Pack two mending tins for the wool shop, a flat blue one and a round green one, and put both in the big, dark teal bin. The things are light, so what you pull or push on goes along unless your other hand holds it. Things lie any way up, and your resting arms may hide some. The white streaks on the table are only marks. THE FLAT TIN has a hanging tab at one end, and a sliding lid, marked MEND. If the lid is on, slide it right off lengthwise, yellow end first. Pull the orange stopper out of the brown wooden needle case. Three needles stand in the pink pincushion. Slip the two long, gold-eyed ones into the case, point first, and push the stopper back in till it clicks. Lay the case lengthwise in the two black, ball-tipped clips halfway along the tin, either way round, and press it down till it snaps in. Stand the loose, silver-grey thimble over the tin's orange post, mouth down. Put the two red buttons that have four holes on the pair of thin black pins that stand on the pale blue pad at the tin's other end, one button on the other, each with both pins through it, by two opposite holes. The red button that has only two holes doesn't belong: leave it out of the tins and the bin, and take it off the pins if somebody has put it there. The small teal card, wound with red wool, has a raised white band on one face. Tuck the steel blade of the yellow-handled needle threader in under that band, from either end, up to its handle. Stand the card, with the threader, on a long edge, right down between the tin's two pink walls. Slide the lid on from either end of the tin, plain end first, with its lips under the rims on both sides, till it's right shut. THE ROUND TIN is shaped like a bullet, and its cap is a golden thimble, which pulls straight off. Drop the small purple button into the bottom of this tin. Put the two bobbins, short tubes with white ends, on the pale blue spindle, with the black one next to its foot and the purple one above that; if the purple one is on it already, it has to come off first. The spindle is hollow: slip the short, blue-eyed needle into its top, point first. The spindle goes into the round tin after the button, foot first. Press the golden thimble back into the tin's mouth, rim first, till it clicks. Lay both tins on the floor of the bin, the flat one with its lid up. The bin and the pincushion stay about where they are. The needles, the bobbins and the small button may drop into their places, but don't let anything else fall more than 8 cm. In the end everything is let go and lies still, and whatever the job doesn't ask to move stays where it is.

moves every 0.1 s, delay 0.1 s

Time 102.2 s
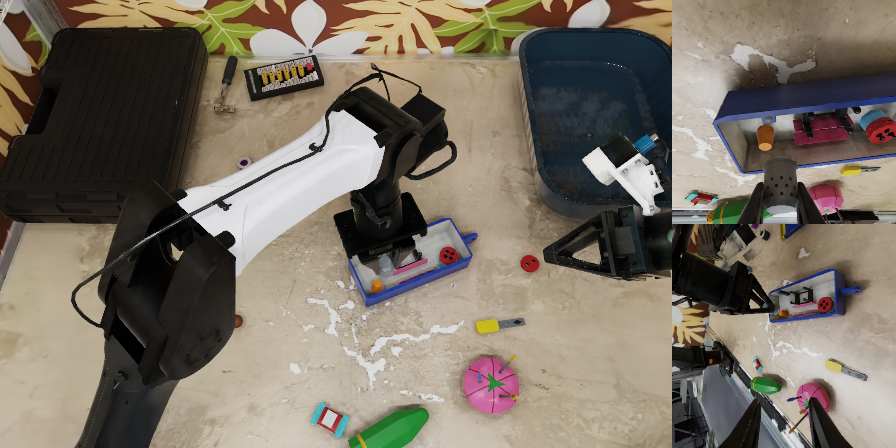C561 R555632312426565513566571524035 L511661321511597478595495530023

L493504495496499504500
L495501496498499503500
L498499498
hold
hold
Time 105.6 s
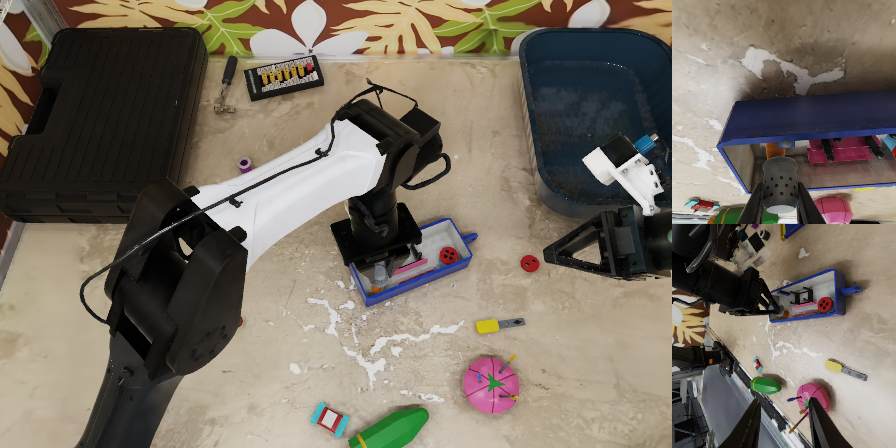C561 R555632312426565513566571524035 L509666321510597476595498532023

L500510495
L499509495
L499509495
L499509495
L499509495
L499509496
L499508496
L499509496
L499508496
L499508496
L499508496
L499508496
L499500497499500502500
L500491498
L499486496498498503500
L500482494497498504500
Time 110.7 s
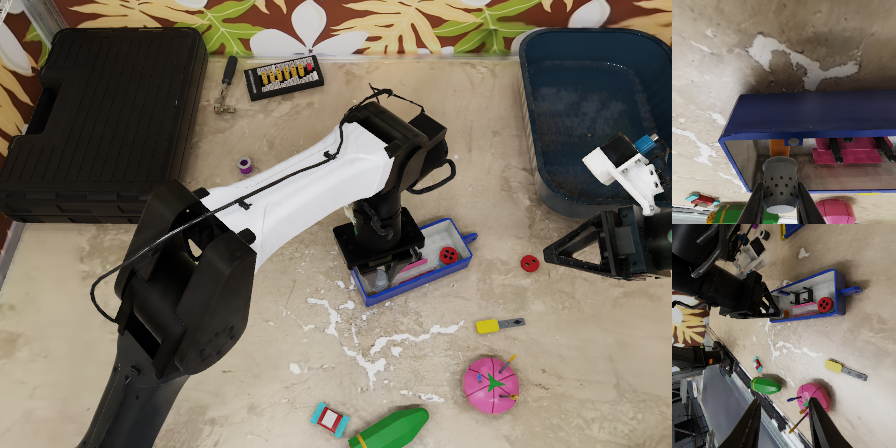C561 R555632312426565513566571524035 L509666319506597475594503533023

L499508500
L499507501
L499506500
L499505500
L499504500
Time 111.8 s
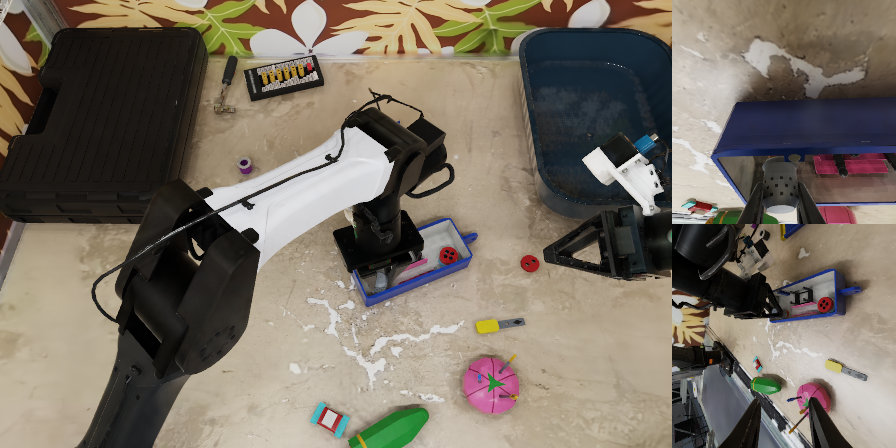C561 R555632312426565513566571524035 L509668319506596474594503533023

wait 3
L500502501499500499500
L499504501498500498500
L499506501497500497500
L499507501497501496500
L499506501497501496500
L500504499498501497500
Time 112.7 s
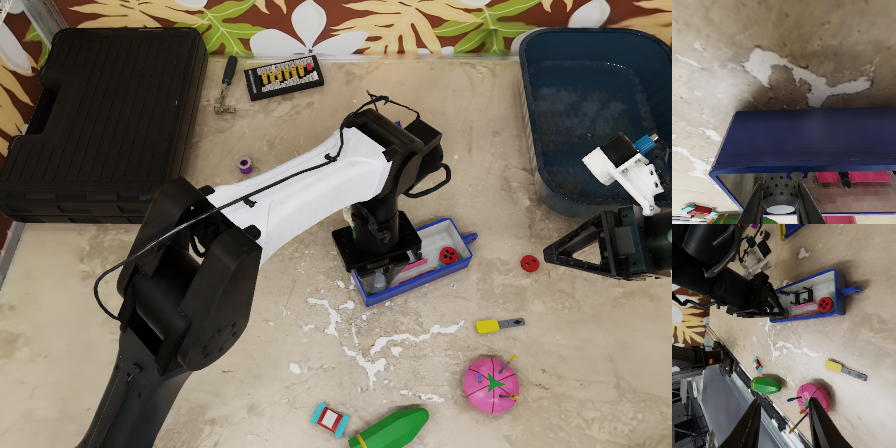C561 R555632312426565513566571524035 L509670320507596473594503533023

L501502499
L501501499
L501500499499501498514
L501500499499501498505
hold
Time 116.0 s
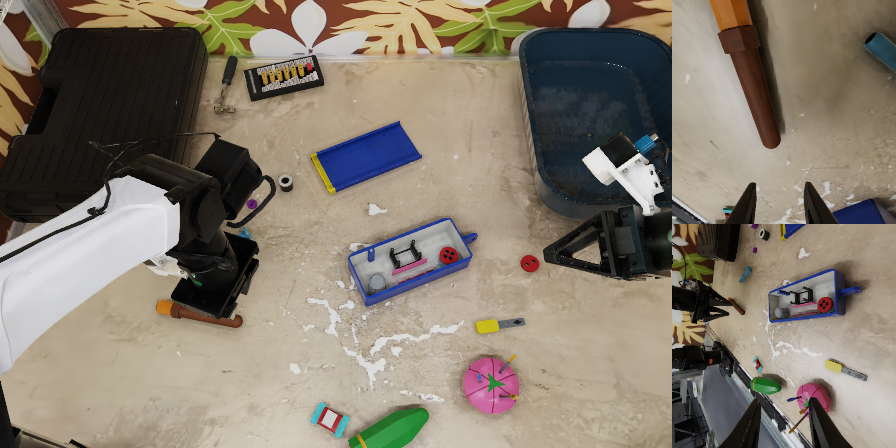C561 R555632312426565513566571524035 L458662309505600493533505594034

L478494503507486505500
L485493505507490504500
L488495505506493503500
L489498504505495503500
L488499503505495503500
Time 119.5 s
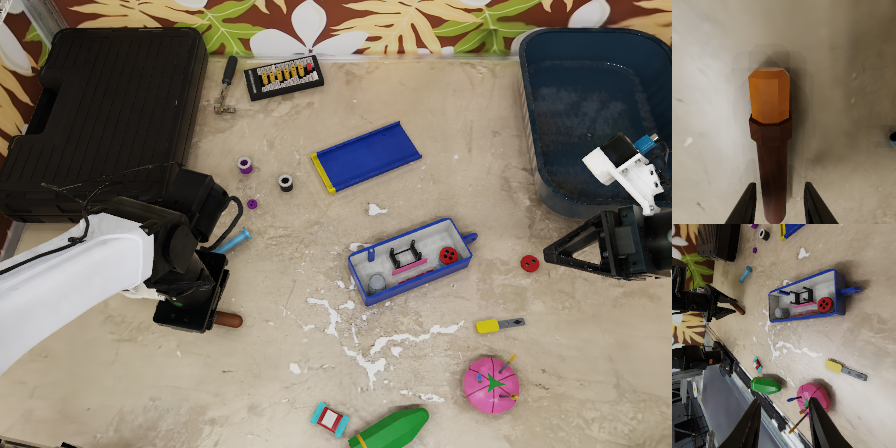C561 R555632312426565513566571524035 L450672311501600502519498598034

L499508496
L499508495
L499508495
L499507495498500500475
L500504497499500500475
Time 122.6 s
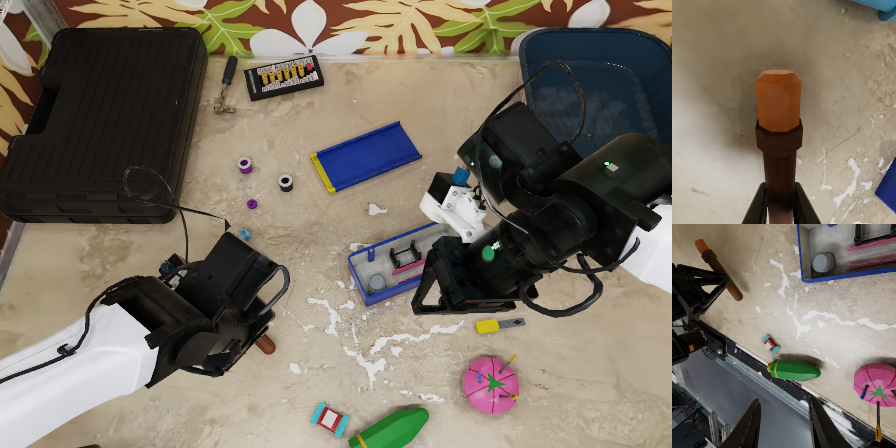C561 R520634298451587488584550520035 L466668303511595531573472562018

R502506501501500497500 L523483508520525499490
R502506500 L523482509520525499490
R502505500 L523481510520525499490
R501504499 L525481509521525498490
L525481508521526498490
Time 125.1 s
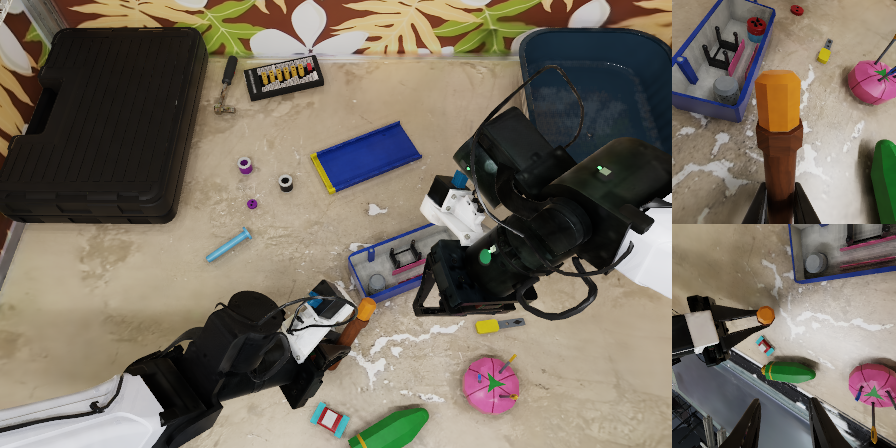C561 R521636298454588489586547520035 L498666296572562530549485414018

L530466504519523491490
L528466505516518490490
L525468505514513491490
L525470504512511491490
L525471504511510492490
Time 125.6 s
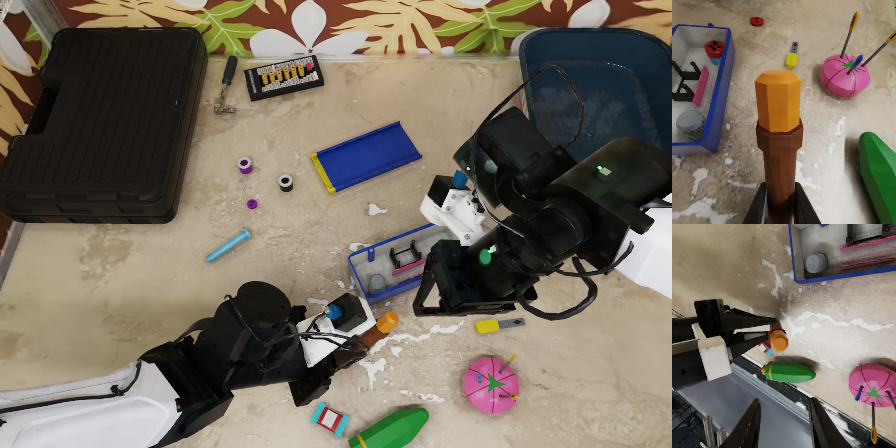C561 R521636298454588489586547520035 L503664296578559523533493406018

L526471503511510492490
L526471502510510492490
L523472503509509491490
L519473504508507491490
L517474504508506492490
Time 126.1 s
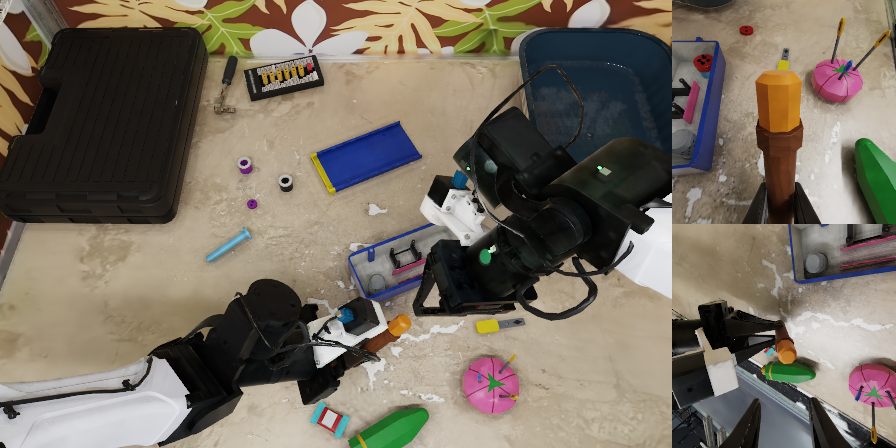C561 R521636298454588489586547520035 L505664295579558521529496404018

L517473504508506492490
L516473504508506492490
L516474504507505492490
L514477504506504492490
L509483502505503494490
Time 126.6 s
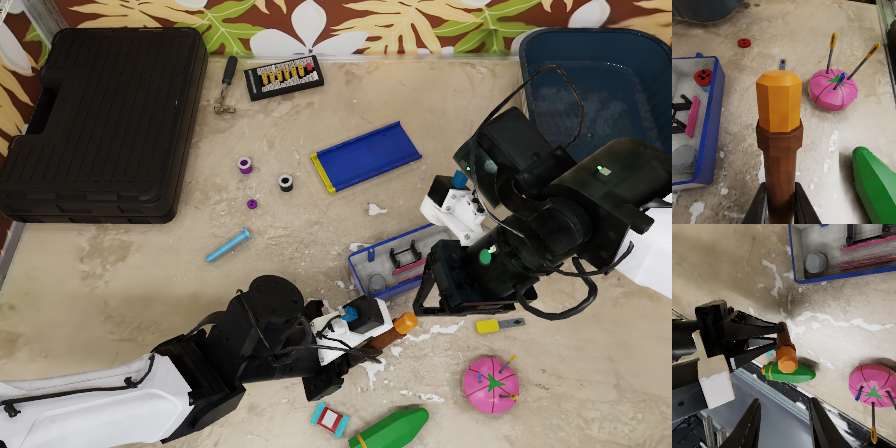C561 R521636298454588489586547520035 L508660296582553521526498403018

L505490501503502497490
L502494500
L501496500
hold
hold
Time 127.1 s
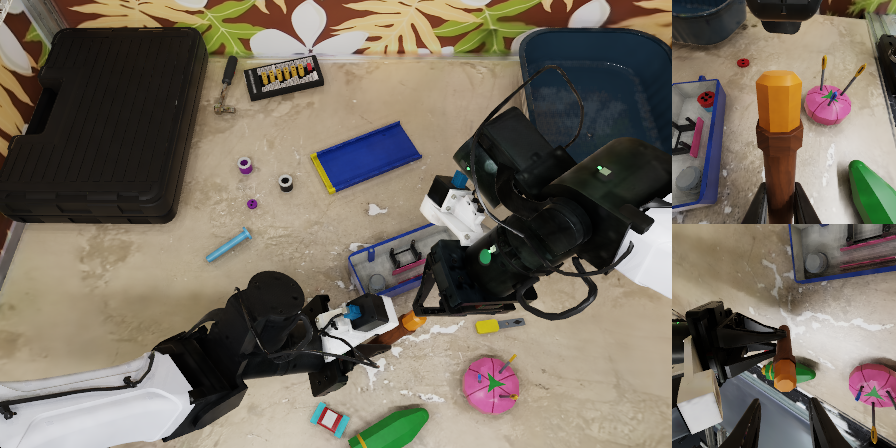C561 R521636298454588489586548520035 L510657296584550521523500403018

hold
L499502500
L499502500
L499502500
L499502500
L499502500
L499502500
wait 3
R497505500
R495509500500501501500
R493512500
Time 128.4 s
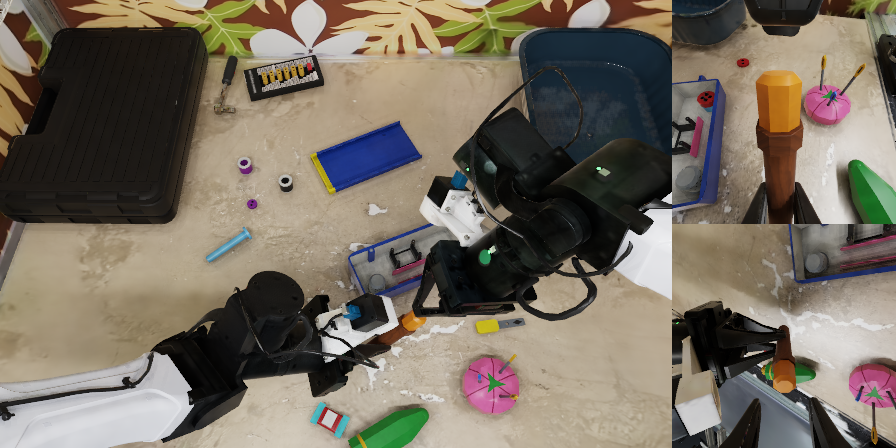C561 R521637298454588488586548520035 L510657296584550520523500403018

R493509501
R492506503
R493506503
R493507503
R494507502
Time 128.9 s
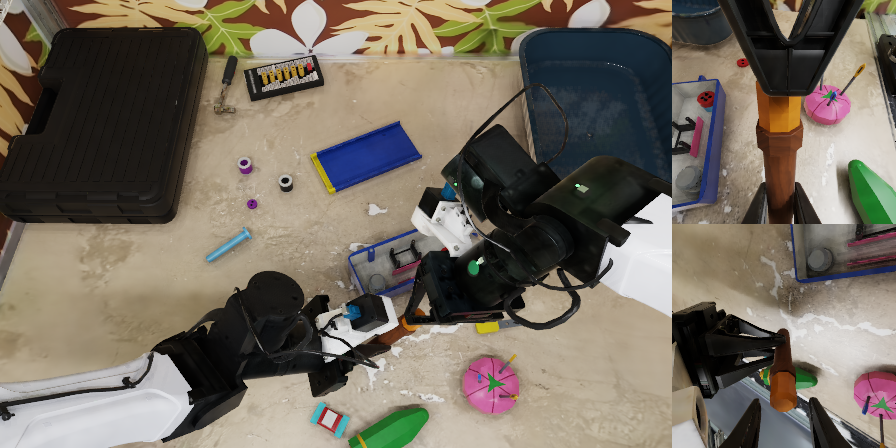C561 R519641297454588488585548520035 L510657296584550520523500403018

R495505502
R496503503
R497501503
R498500503
R499500502
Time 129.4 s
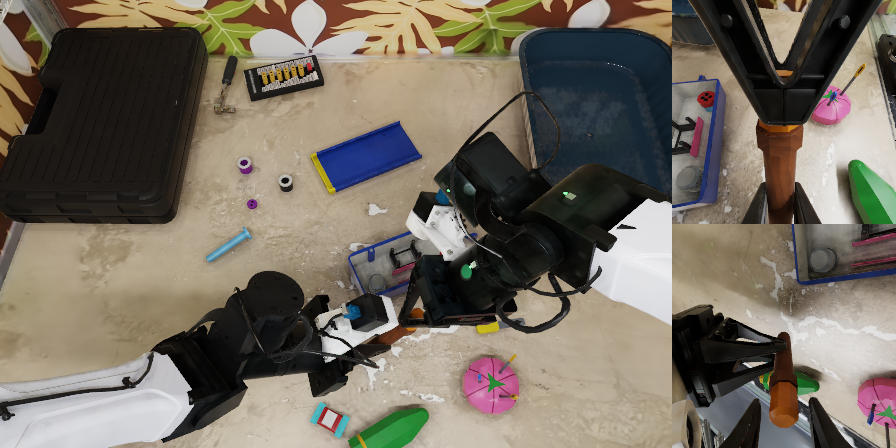C561 R518642298453588488585548520035 L510657296584550521524500403018

hold
hold
R500500501500501500476
R500500501500501500476
R500500501500500500487
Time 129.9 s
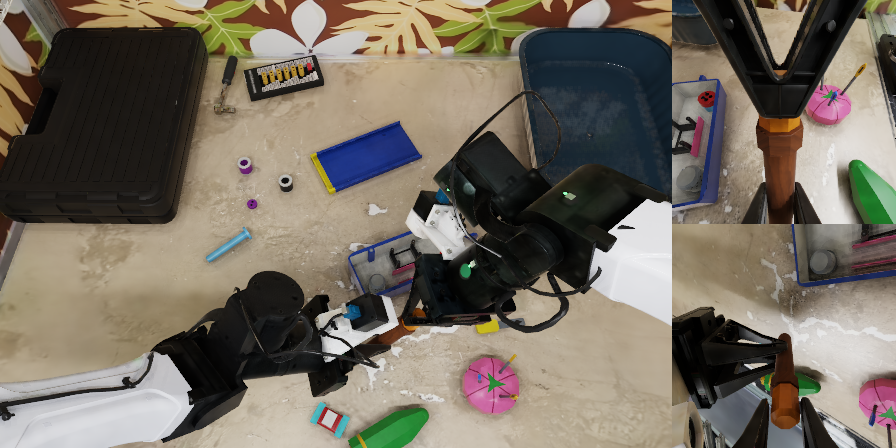C561 R517642298453587489585549519018 L510657296584550521524500403018

R500500501500500500493
R500500501500500500493
R500500501500500500493
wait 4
R503495502
R507490503
R509486503
R510481503
R512477504 L499502499
R515475503 L498505497
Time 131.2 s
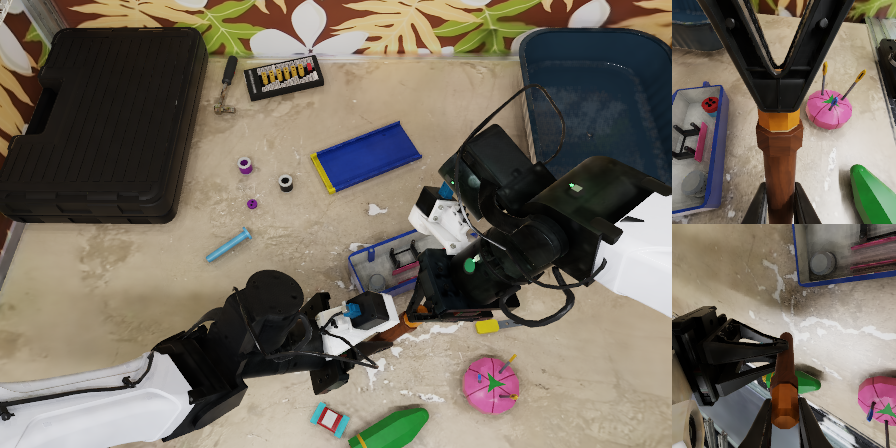C561 R519639299452587488585549519018 L511655297585548522524502403018

R513479502 L496508496497500503490
R510486500 L497506497498500502490
R506490497 L499503498
R504491498 L500500499
R503490499
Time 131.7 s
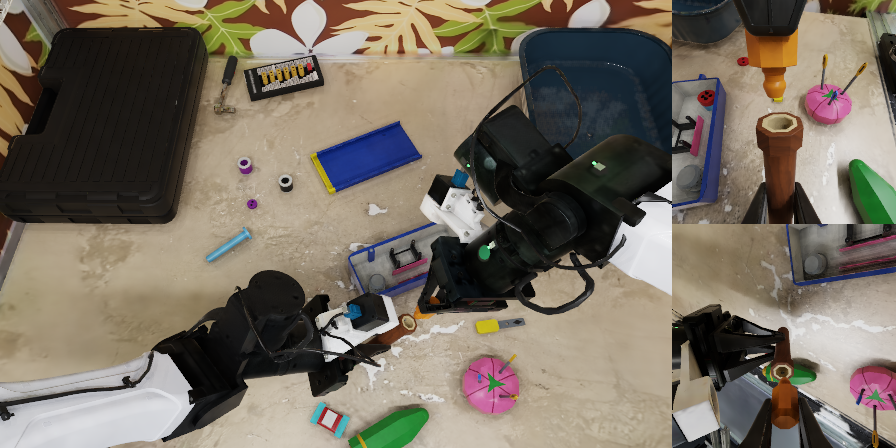C561 R521637299453587487585549518018 L510658296583551520524500403018

R502490500
R502491500 L501498501
R502493500 L501498501
R502496500 L501498501
R501498501 L501498501
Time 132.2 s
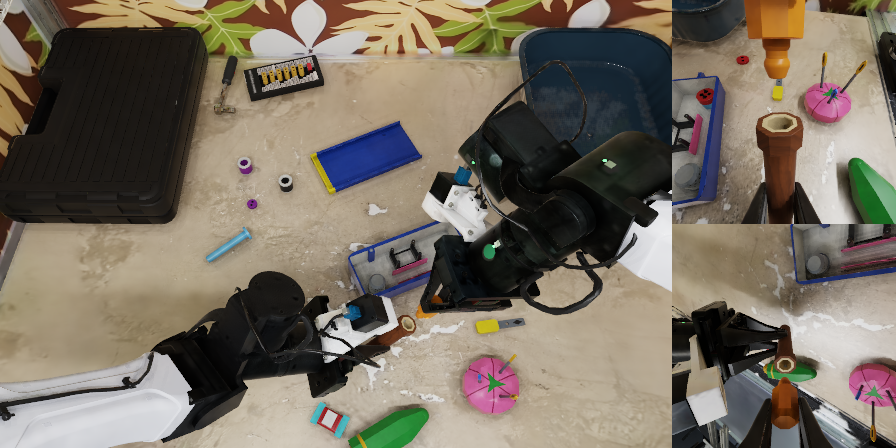C561 R521635299452587488585549520018 L510658296583551520524500403018

L501498501
hold
hold
hold
hold
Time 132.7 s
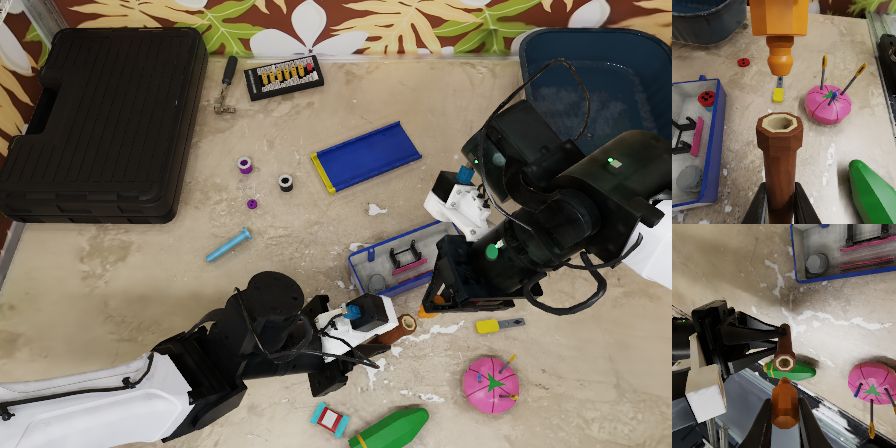C561 R522634299453587488585549520018 L510657296584550521524501403018

hold
R510502502500501499490
R520503503
R532509503501503495490
R539517499502503492490
R540523494501503490490
R542526495501503488490
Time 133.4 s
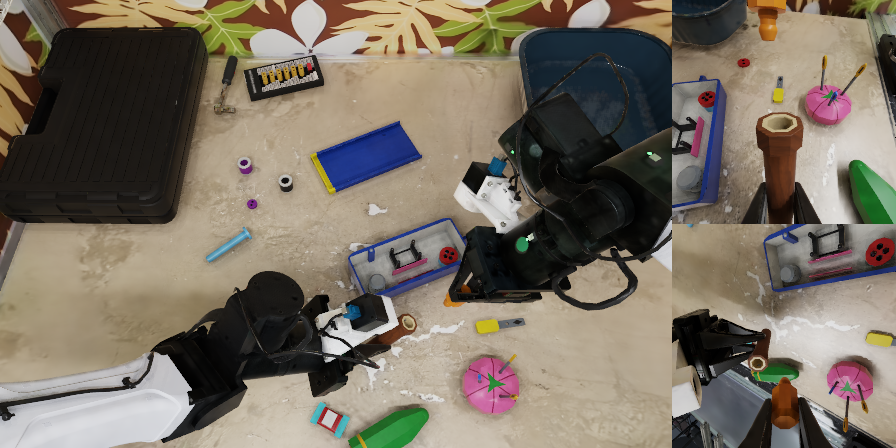C561 R533637302456590494588544516018 L510657296584550521524500403018

R542526498501503488490
R542526499501503488490
R542526498502503488490
R542526498502503488490
R541525499503503488490
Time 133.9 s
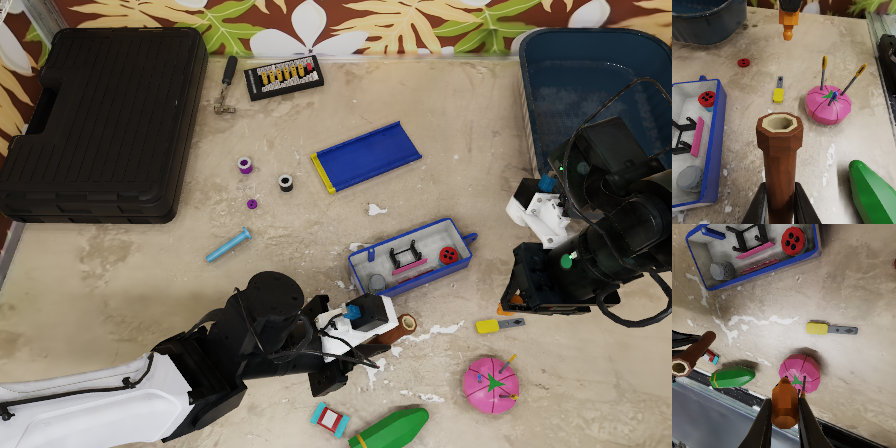C561 R551646302470595498595530510018 L510657296584550521524500403018

R541525501503503488490
R541526502503503488490
R540525502503503488490
R541525502504503488490
R541525503504503488490
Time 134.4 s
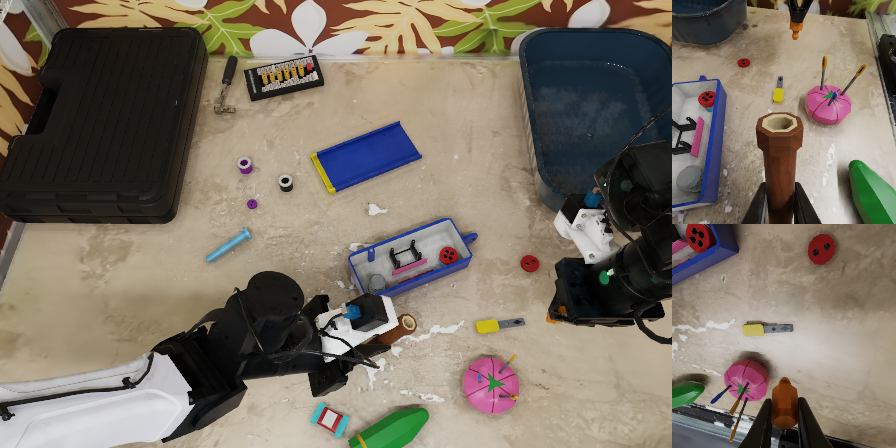C561 R565653302483598503598517504018 L510657296584550521524500403018

R540525503504503488490
R537524503503502489490
R532523503503501491490
R528520502503501492490
R522518501502501493490
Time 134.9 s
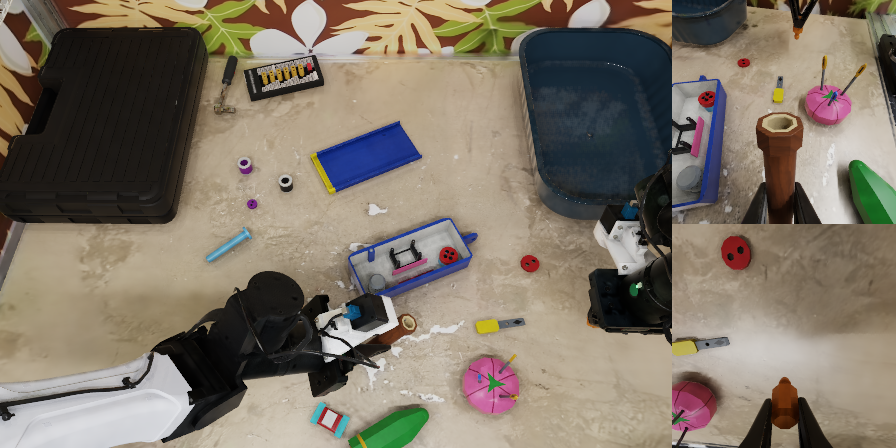C561 R580661303495600507600505499018 L510657296584550521524500403018

R514518500501500495490
R508518500500499497490
R505519498
R503518497
R502518496
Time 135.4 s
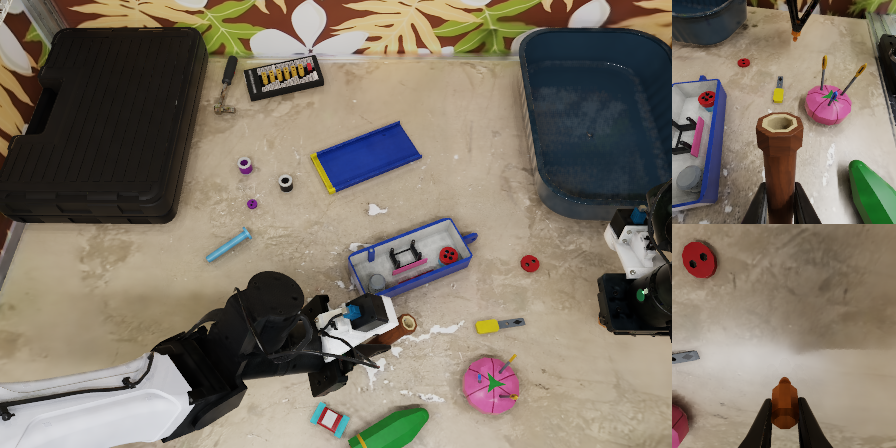C561 R583664304498600510600502500018 L510657296584550521524500403018

R501517496
R501518495
R501518494
R501516494
R501513494
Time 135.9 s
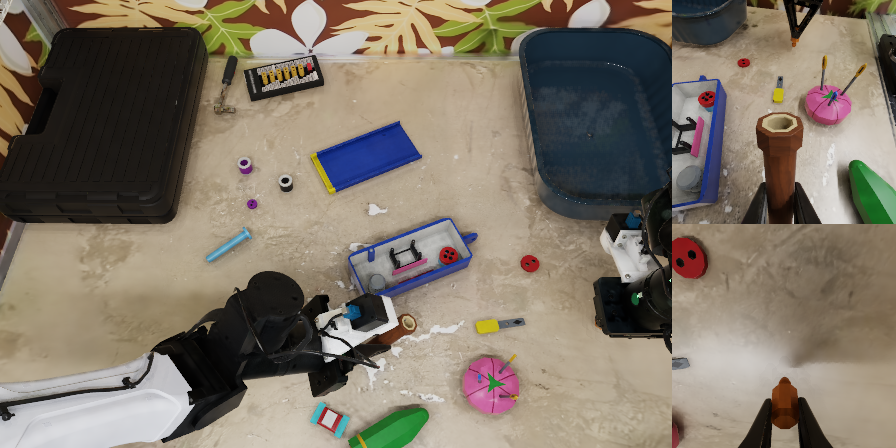C561 R583667305498599510600502500018 L510657296584550521524500403018

R501511495
R501510494
R501510493497501499490
R500508493
R500504496499501500514
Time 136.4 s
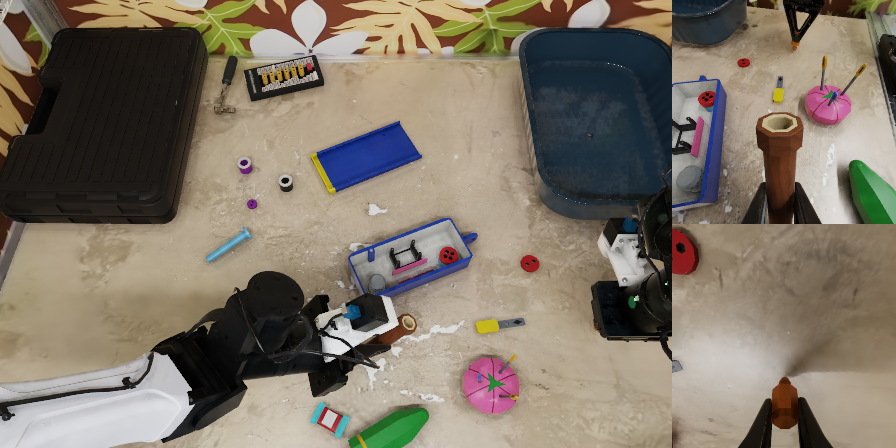C561 R583670303499600508600501500019 L510657296584550521524500403018

R500502499500501500511
R500501500500501500508
hold
hold
hold
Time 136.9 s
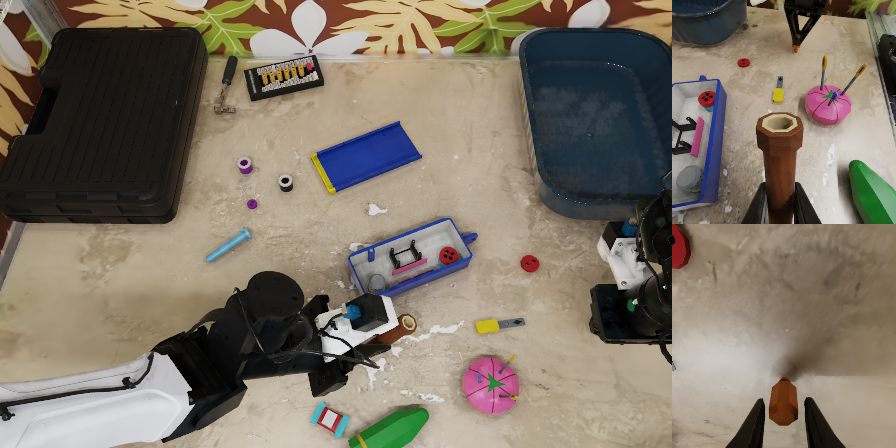C561 R583670303499600508600501499029 L510657296584550521524500403018

hold
hold
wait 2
R500490499
R500481499
R495471498
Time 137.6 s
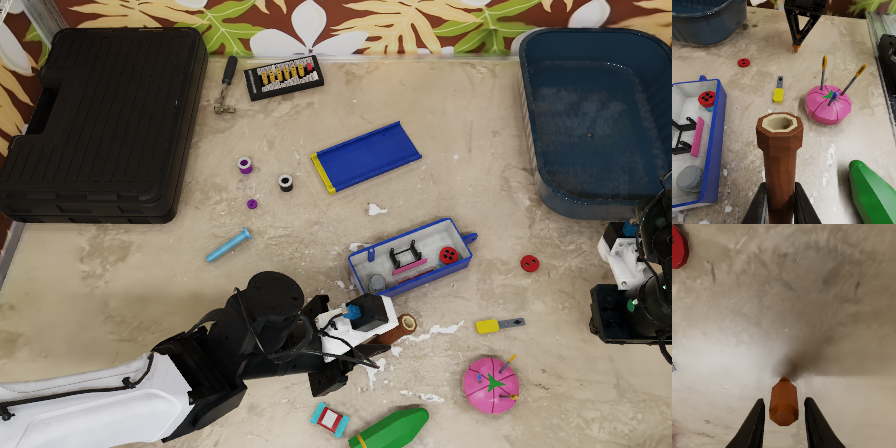C561 R583669303499600507600501499029 L510657296584550521524500403018

R489462498502499501500
R477463493502499503490
R467468487501498504490
R464475484499499505495
R463476484499500505500
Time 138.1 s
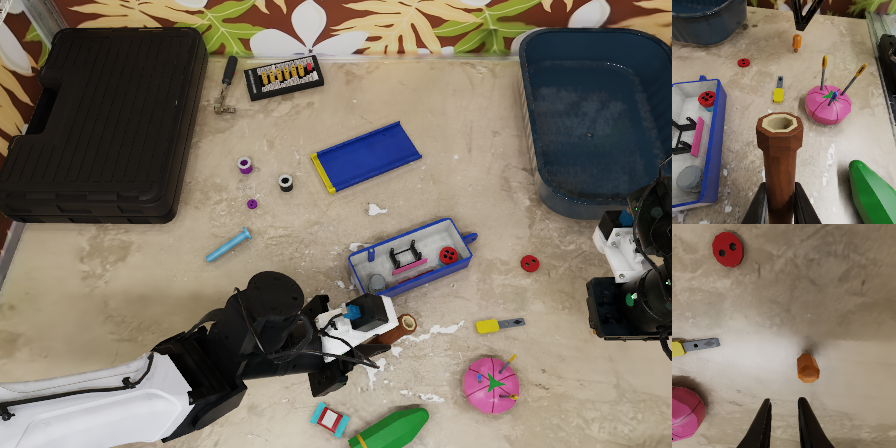C561 R575659301497600509600502503019 L510657296584550521524500403018

R461475486500501506500
R460475487501501507500
R462476488501502507500
R467478489501503507500
R472480490500503507500
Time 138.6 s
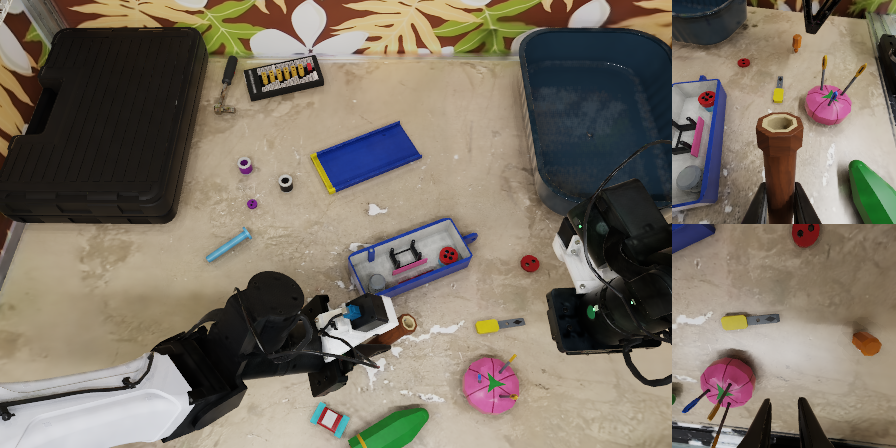C561 R560653296492599509600507506019 L510657296584550521524500403018

R476482492501503506500
R480483494501502505500
R483484496501501505500
R486487497501501505500
R487490497501501504500
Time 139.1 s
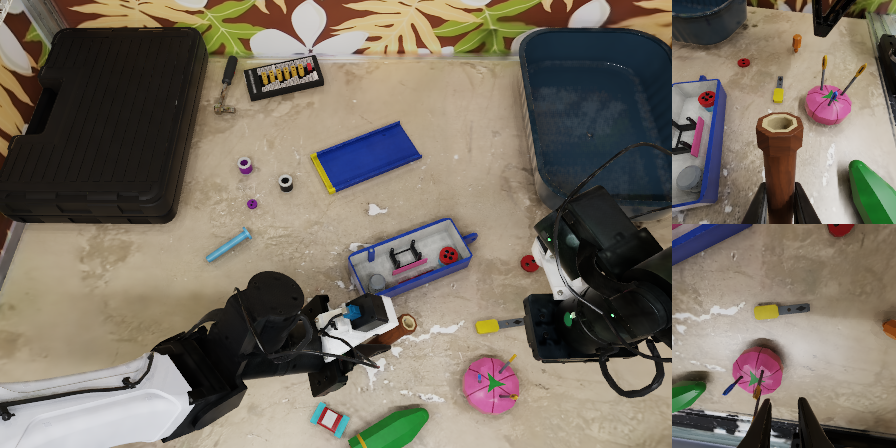C561 R554651294490599508599510504019 L510657296584550521524500403018

R487493497501500504500
R487494497502500504500
R487495498502500504500
R488495498502500504500
R491495499502500503500
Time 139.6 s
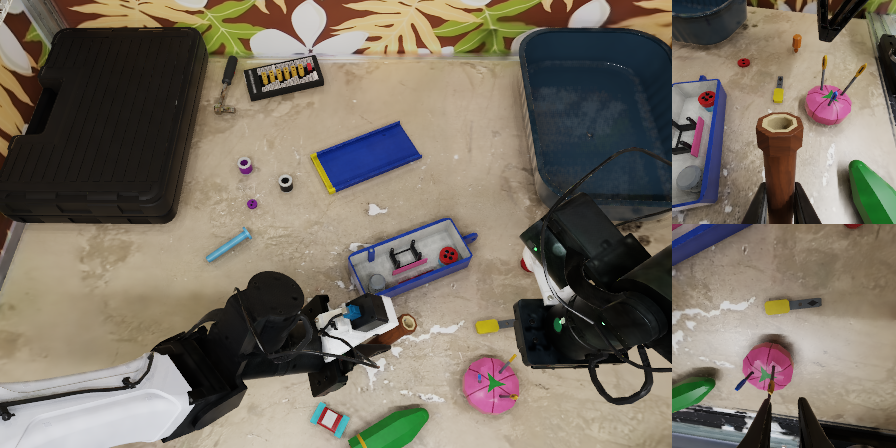C561 R551651292489599508599511504019 L510657296584550521524500403018

R494495500501500503500
R495495501
R496496501
R496495501
R496496501
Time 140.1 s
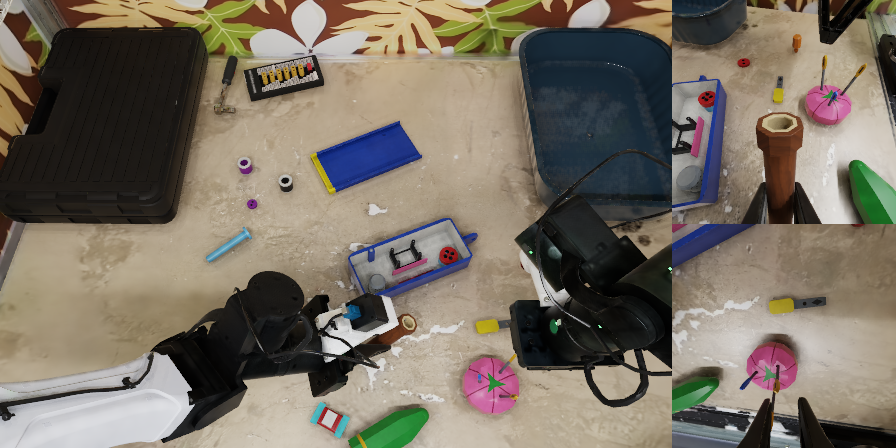C561 R550651292488599508599512503019 L510657296584550521524500403018

R497496501
R497496501
R498496501
R498497501
R499498502
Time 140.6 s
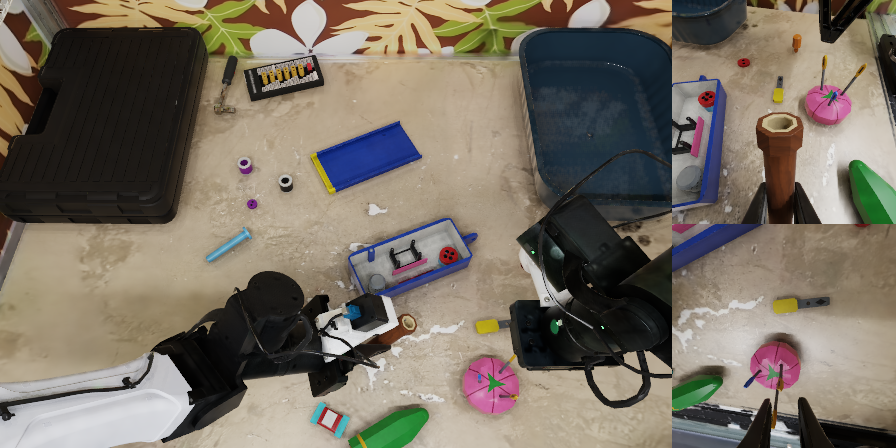C561 R550650292487599508599513504019 L510657296584550521524500403018

R499498502
R499499501
hold
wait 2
R498506499
R497512498
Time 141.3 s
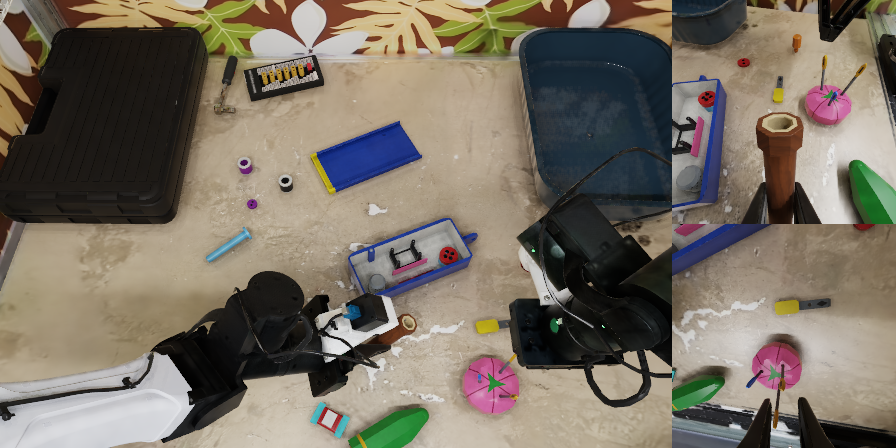C561 R549650292486599509599514504019 L510657296584550521524500403018

R498513498
R500517496
R501517496
R501518495499501498500
R502515496
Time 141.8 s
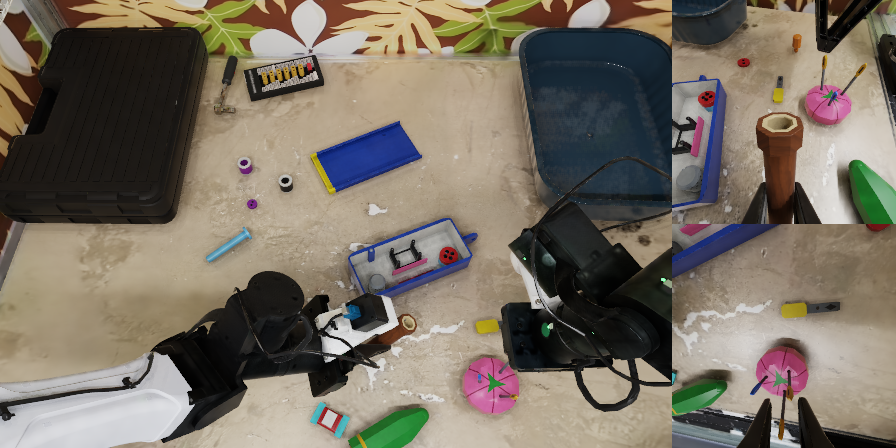C561 R547653292485598510599515505019 L510657296584550521524500403018

R503515496
R503515497
R503517495
R504515496
R504512496
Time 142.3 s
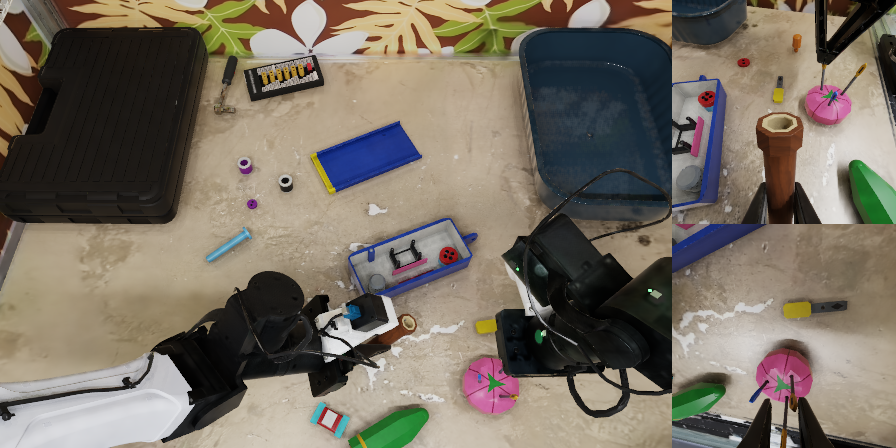C561 R546655291484598511599516505019 L510657296584550521524500403018

R505510497
R505510496
R506510496498501497500
R506510496498501497500
R505508496498500498500
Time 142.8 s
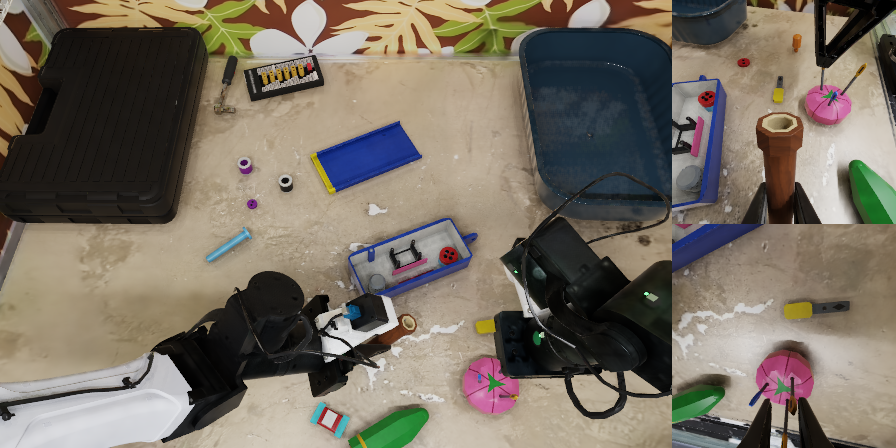C561 R547657291485598510599515504019 L510657296584550521524500403018

R503505499499500498481
R502503500500500499481
R502501501500500499495
R502501501
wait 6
R501495501
R502488502
R503482503
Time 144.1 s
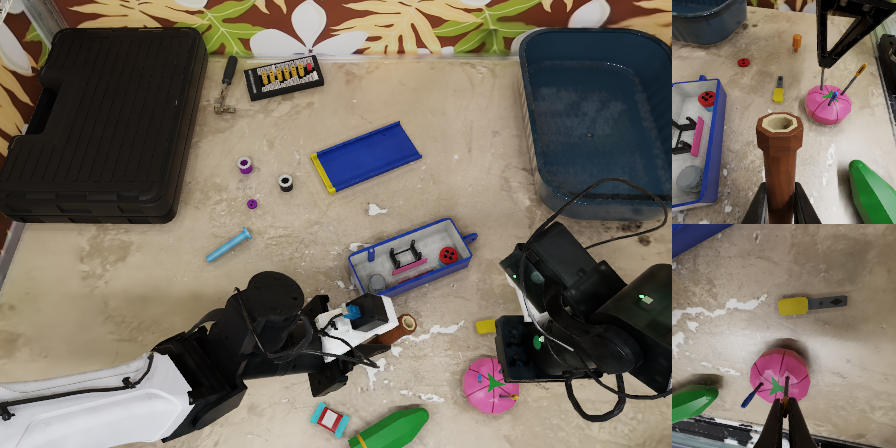C561 R547658290486599509599514505005 L510657296584550521524500403018

R503475505
R502471504
R502471503
R503472502
R503471502
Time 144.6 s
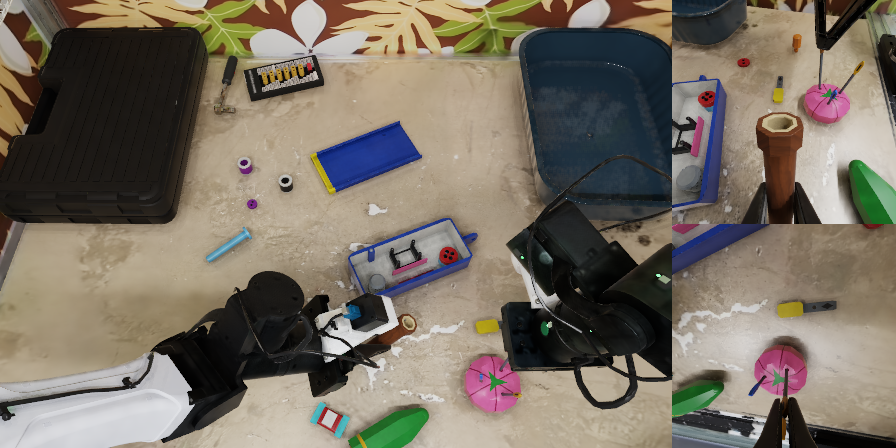C561 R548651293487599510599513504005 L510657296584550521524500403018

R501470502501497503496
R499469501502494505496
R493470501504488508496
R488470501505483511496
R481469501507479514496
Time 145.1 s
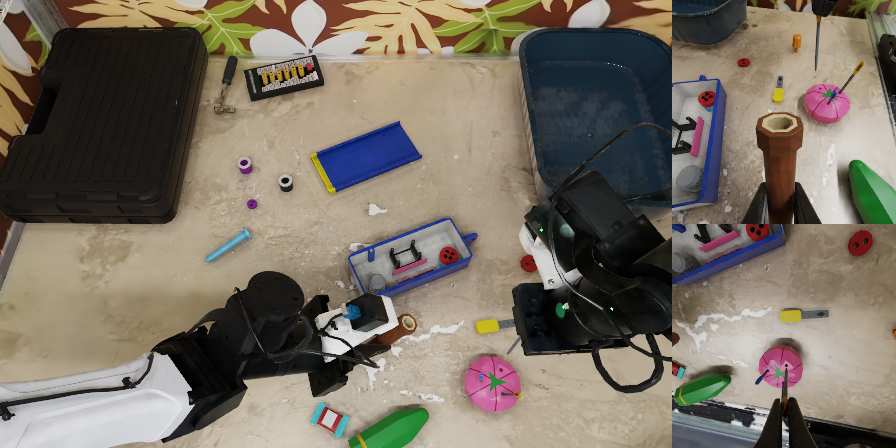C561 R548643295482598512598516514005 L510657296584550521524500403018

R478467502508477516496
R475467502509476517496
R472467504510476519496
R470467505510476519496
R469466506511475520496
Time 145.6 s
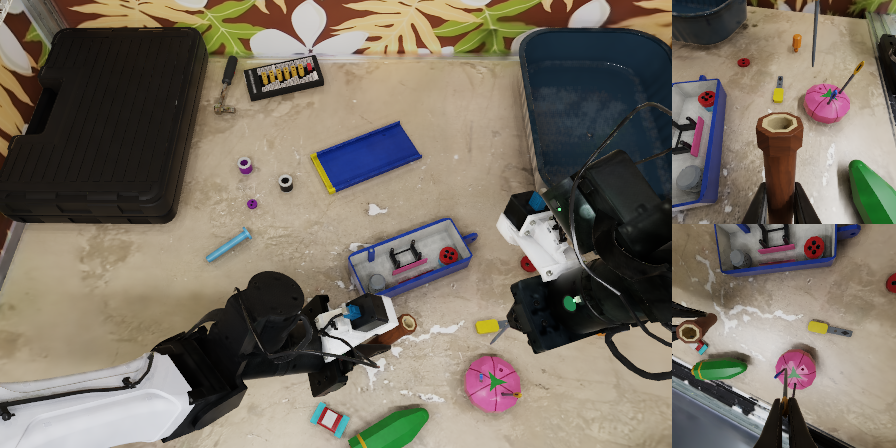C561 R543638297468594511589526537005 L510657296584550521524500403018

R468465506511475520496
R468466506511475520496
R467468505511475520496
R467467505511475520496
R468472503510477519496
